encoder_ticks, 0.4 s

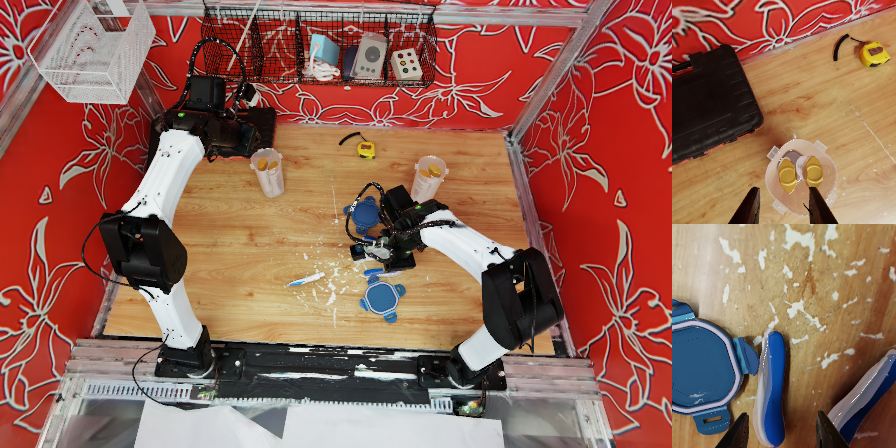R joints 29 95 62 -52 -12 -73, 250 -129 57, -1 23 -97, 98 20 4, 44. L joints -7 110 107 -49 12 14, 498 216 227, 59 -27 -76, -41 -91 1, 29. Camera -112 -10 908, 48 1 -88, 4 -100 1
2383,3124,2752,1457,1914,1221,44,1964,3297,3271,1488,2186,2206,29

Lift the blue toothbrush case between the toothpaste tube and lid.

2388,3144,2755,1442,1924,1218,44,1964,3301,3286,1477,2185,2207,29
